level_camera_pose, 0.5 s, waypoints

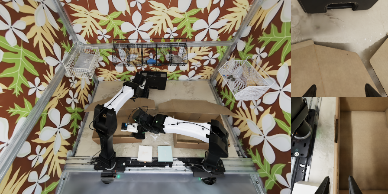R -110 711 251, -67 74 -1, -4 -2 100, 29. L -40 719 550, 26 87 41, 95 -16 -25, 69. Camera 878, -3 80 59, 100 4 0
R472678313433574499496498600029 L490680388526587541595484475069

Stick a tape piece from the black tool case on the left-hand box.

R488675307450587499498500600095 L489676393515583554591510459070
